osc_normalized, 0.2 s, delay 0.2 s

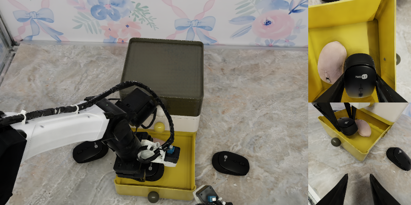R 130 -92 52, 65 42 -63, 61 -79 10, 49. L 242 57 53, -1 -32 -95, -99 15 -4, 59. Camera -111 11 778, 61 3 -79, 4 -100 -1

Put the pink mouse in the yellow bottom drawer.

[0.028, 0.123, -0.082, -0.007, -0.064, -0.017, -0.05, 0.000, 0.002, -0.014, 0.000, 0.000, 0.000, -0.17]
